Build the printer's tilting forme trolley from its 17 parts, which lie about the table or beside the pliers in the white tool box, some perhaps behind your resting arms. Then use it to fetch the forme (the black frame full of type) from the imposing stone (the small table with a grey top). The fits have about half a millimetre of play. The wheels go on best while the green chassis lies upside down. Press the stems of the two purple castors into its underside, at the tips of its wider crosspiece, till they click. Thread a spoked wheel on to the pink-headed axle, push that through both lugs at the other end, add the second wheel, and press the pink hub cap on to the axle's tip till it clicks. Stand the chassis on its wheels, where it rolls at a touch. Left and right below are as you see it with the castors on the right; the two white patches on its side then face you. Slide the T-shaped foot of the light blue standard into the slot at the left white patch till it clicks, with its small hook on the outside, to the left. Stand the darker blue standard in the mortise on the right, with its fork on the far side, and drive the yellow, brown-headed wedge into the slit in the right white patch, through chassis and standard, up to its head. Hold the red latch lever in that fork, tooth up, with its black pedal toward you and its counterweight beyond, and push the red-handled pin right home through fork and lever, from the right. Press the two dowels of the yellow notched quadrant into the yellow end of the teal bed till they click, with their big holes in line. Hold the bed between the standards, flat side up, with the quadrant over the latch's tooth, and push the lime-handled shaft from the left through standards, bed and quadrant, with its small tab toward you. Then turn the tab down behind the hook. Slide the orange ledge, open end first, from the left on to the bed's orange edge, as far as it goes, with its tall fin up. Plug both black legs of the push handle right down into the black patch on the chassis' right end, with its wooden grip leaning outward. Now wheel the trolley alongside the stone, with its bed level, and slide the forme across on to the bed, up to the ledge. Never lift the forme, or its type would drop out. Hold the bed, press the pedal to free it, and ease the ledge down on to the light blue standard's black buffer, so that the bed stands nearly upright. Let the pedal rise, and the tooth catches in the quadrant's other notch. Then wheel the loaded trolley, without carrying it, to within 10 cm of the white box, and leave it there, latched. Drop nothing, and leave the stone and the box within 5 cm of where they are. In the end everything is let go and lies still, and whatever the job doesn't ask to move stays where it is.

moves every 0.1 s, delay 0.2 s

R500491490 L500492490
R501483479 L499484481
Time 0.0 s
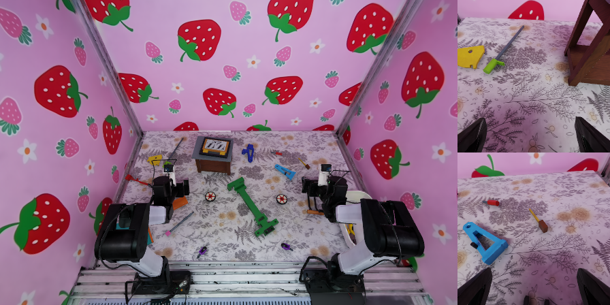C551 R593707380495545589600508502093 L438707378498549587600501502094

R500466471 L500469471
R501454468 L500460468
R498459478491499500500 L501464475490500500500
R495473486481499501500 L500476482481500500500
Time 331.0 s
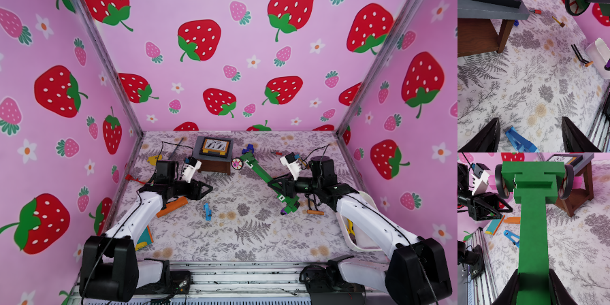C551 R536673352414540533550549571028 L475686354568562539571458443065

R508538483505482484490 L490493464511528509500
R507537482504482485490 L491492463510528507500
R505536483504481486490 L494493466511528505500
R504536483503480486490 L497493468511529503500
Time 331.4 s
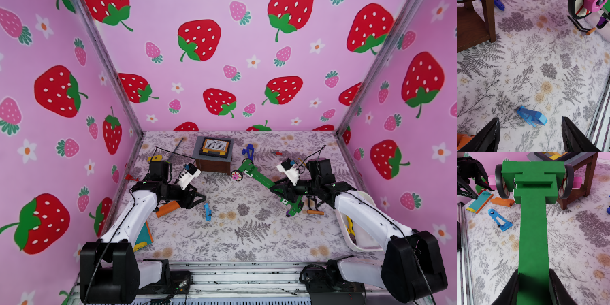C551 R539681352418550530548529583028 L469687346567568530561473425065

R501536486502479487490 L501498475511529501500
R499537487501479488490 L502502481511528499500
R495538490500478488490 L506513490511527497500
R493539492499478489490 L509520497511526496500
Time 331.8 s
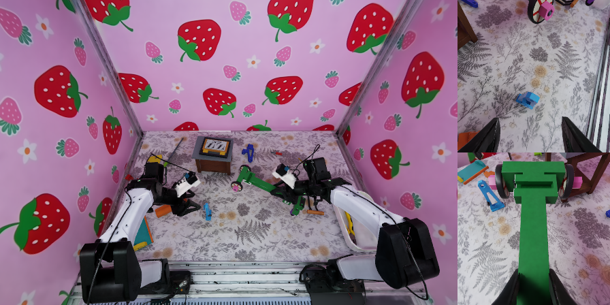C551 R541688354423558525537510592028 L466688340569570521541486410065

R490540494497479490490 L511522501510522495500
R488538492495481493490 L511521502509518495500
R488536488493484495490 L510516502508514495500
R490531485492486496490 L510512501506511495500
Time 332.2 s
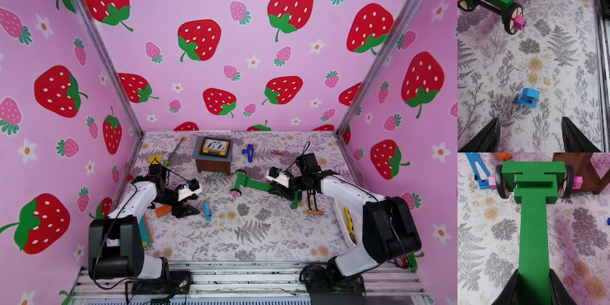C551 R540697360427566519523496597028 L466696340572569511520494402065

R493527482491490498490 L510510499504509495500
R494524480490492500490 L510509497503508495500
R496522477488494501490 L510507496501507495500
R496523475487495501490 L509506496500506495500
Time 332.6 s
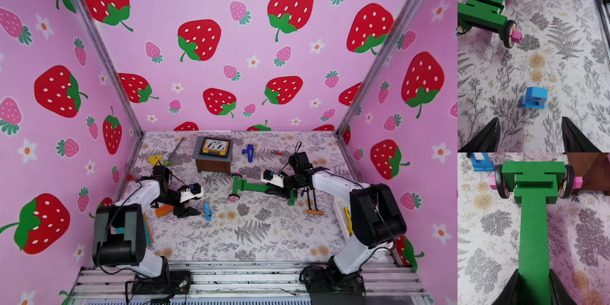C551 R538703363429569516513491599028 L467702342573568509510501401065

R497524473486496501490 L509505495500505495500
R497525472486496501490 L509505495500505496500
R497528470485496501490 L509505494499505496500
R498528468484496501490 L509503494498504496500
